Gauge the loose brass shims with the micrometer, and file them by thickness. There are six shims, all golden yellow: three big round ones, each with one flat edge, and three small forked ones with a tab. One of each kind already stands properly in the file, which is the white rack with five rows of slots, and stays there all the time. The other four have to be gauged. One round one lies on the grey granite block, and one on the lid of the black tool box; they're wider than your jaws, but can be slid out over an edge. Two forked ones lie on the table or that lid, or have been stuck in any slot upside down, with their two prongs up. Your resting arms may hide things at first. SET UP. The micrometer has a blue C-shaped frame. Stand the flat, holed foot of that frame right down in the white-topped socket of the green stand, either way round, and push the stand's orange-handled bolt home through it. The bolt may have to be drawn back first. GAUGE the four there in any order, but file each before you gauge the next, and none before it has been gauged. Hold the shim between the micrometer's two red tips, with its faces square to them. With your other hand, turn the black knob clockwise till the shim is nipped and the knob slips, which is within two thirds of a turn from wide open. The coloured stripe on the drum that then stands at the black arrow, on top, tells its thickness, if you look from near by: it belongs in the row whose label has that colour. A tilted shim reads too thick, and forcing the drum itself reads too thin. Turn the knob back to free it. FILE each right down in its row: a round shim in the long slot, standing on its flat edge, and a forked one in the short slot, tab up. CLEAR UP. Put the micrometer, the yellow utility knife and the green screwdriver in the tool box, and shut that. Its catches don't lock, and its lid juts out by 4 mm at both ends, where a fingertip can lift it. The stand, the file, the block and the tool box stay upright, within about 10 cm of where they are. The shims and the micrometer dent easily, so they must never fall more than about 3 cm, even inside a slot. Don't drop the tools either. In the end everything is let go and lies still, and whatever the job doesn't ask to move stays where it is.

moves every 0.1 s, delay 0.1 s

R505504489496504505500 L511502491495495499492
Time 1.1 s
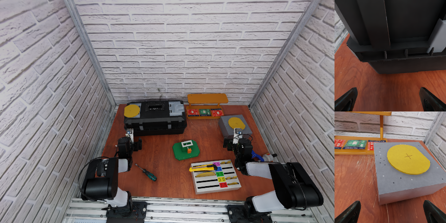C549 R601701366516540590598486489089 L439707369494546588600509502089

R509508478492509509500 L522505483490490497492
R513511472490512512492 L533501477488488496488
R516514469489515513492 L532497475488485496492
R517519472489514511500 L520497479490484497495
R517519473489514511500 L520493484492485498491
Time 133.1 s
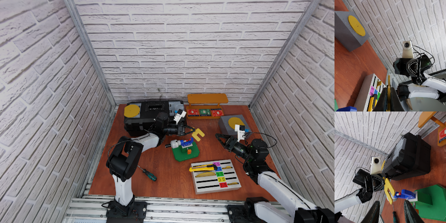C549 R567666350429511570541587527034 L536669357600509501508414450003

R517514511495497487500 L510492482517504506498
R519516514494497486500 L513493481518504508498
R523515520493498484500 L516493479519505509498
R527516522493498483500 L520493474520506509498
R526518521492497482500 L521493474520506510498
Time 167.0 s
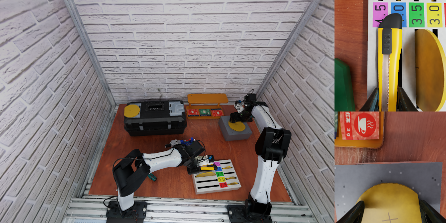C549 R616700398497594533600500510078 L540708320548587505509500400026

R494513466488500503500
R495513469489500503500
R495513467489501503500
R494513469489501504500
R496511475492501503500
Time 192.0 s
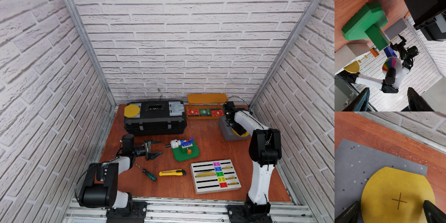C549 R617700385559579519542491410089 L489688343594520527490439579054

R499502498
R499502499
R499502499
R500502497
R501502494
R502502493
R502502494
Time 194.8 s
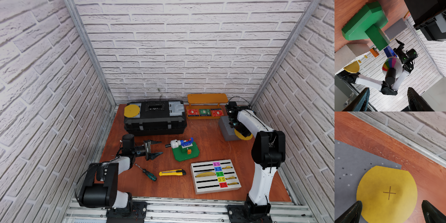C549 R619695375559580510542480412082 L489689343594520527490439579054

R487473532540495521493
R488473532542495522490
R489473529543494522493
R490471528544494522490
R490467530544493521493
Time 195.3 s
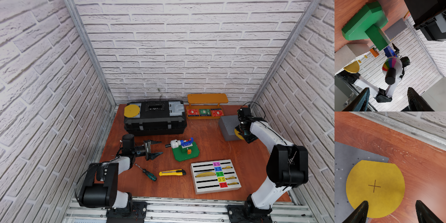C549 R621695365541586530542511410064 L489689343594520527490439579054

R489464533545492520489
R489462535546491519493
R490460535547491518490
R491458535547491517493
R492454537548491516489
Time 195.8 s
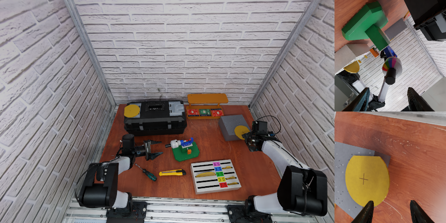C549 R622698357522582553535544417048 L489689343594520527490439579054

R492450537549491515493
R493447537549491514500
R494444536550490513500
R495440535550490512500
R495437533551489510500
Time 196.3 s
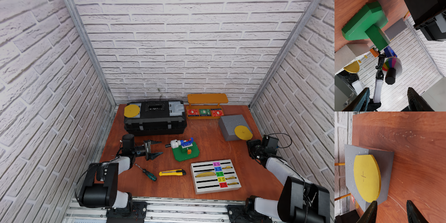C549 R623702354508567574521572433041 L489689343594520527490439579054

R494433534544490505500
R494432535538490500500
R494434535531491496500
R496440526534491499500
R497445519537491502500
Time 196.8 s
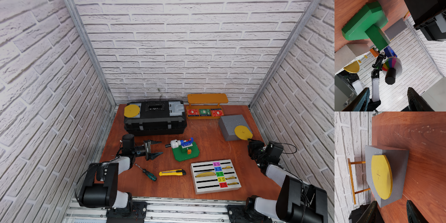C549 R622698356502551586515585450041 L489689343594520527490439579054

R498448514541490505500
R496443514544489506500
R495443516539489502500
R494443517533490498500
R494449515527491496500
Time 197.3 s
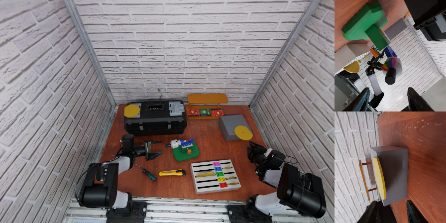C549 R624702354496534594498594466041 L489689343594520527490439579054

R495453515523492494500
R496460513520493494500
R496464512518493494500
R496465512517493494500
R496465513517493493500
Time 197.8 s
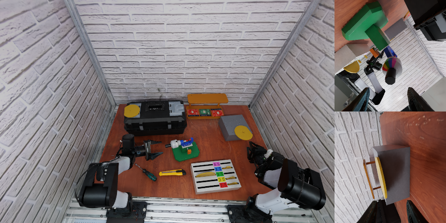C549 R624703354495532595495595468041 L489689343594520527490439579054

R496466513517494493500
R496466513517494493500
R497463513517494493500
R498459515518493492500
R498457515519493491500
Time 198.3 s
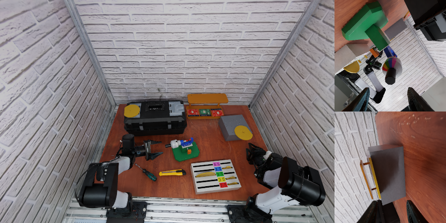C549 R624705353495533594493594466041 L489689343594520527490439579054

R497457515519493491500
R497458516519493491500
R497458515519493491500
R498460515518494492500
R499463514516496492500
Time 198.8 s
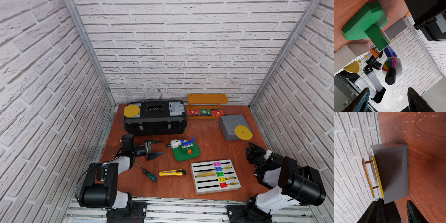C549 R623704353492530595494595469041 L489689343594520527490439579054

R501467512514497492500
R503474508511499493500
R502480505509499494500
R502484503507500495500
R501488503505500496500
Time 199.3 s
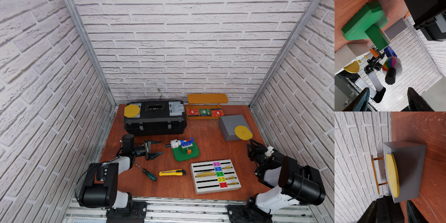C549 R623697356491521597499598478041 L489689343594520527490439579054

R501493501503501498500
R501496501
R501498500
hold
hold
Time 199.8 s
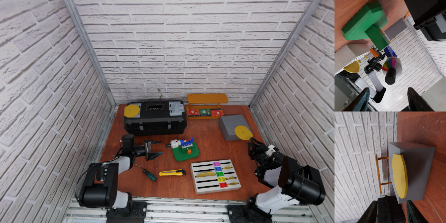C549 R623695357491518598502598482041 L489689343594520527490439579054

hold
R500506501
R499512501
R499517502
R499520501
R500514500
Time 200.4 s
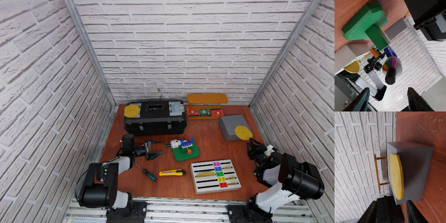C549 R623699357491518598501598482041 L489689343594520527490439579054

R500509499
R499506505
R498508511
R498509515
R501507515
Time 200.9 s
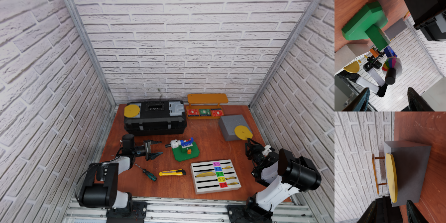C549 R622700360490517598502598483041 L489689343594520527490439579054

R503507512
R503507507
R503508507
R502508507
R501508509
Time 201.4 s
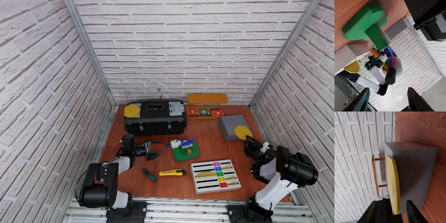C549 R622700364491516598502599484041 L489689343594520527490439579054

R501509509
R501510506
R502510503
R502509501
R502508500
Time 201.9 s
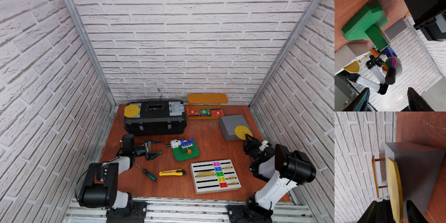C549 R622701367491516598502599484041 L489689343594520527490439579054

R501508500
R501508500
R501508500
R501505500
R500503500
hold
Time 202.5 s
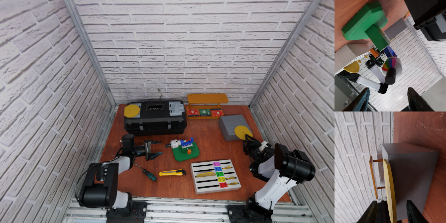C549 R622702367491518598502598482041 L489689343594520527490439579054

hold
R500501500500500500477
R500501500500500500477
R500501500500499500488
hold
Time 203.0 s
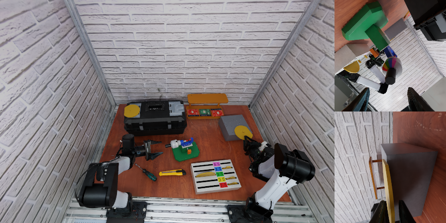C549 R622703367492518598501598482018 L489689343594520527490439579054

hold
hold
R500498499500500500491
R500498499500500500491
R500494499500500500486
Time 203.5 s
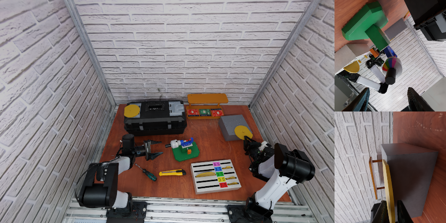C549 R622703367492518598501598482012 L489689343594520527490439579054

R500490499500500500491
R500490498498500501495
R499496497495500502500
R499496497496500501500
R499498498
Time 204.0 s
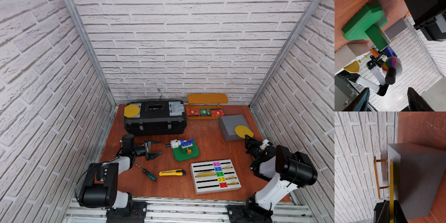C549 R622698367491516598502599484004 L489689343594520527490439579054

R500498498
R500498499
R500498499
R500499499
hold
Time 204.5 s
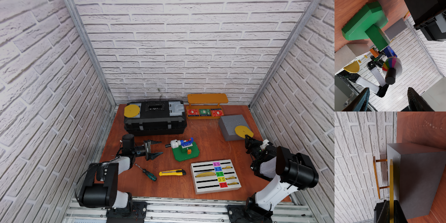C549 R622698367491518598501598482004 L489689343594520527490439579054

hold
hold
hold
hold
hold
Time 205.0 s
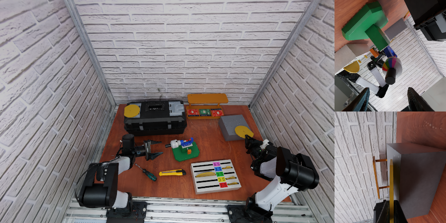C549 R622698367491518598502598482004 L489689343594520527490439579054

R500487495
R500474491
R490474489497497495497
R480475491497494489497
R471484494495490484497
R465494495492488481497
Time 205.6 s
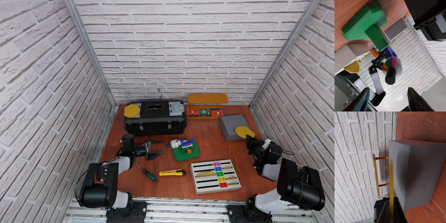C549 R617692363489526596508596474004 L489689343594520527490439579054

R463492496493486479497
R464482499496486477497
R465470503500486475497
R462468504501485476497
R477471505504490482497
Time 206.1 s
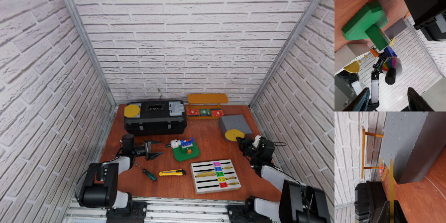C549 R600691359478543587536587466004 L489689343594520527490439579054

R479468506505490482497
R476465507505490481497
R480463510507492484497
R474456511509489484497
R474456510508489483497
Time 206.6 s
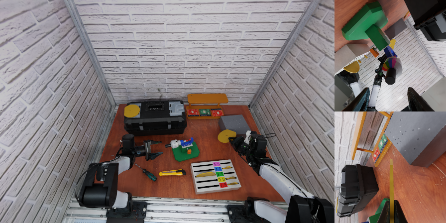C549 R590688357474553581555577468004 L489689343594520527490439579054

R481460511508492486497
R475457510509490486497
R473457509508490484497
R479460510508493487497
R473457510508490487497
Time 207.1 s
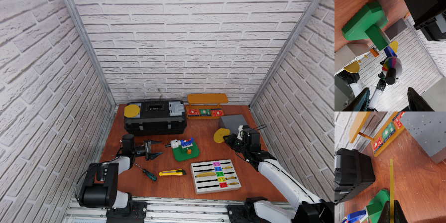C549 R579682356472560575573564476004 L489689343594520527490439579054

R473459509507490485497
R480465510507493488497
R473464509506491488497
R472466508505491486497
R478469511505494489497
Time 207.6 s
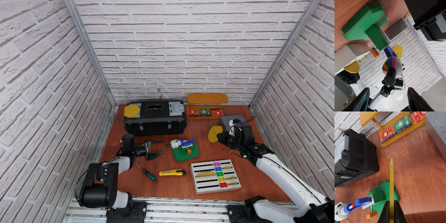C549 R568675354473568568587547487004 L489689343594520527490439579054

R472466509506491488497
R471466508505491486497
R478469510506494489497
R472468509506491489497
R472469507505491487497
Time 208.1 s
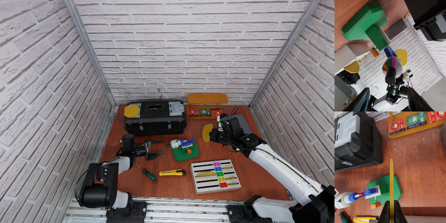C549 R556669353473573562594534501004 L489689343594520527490439579054

R477472509505494490497
R469472507505492490497
R469474505504491488497
R475477507504494490497
R472480506504493491497
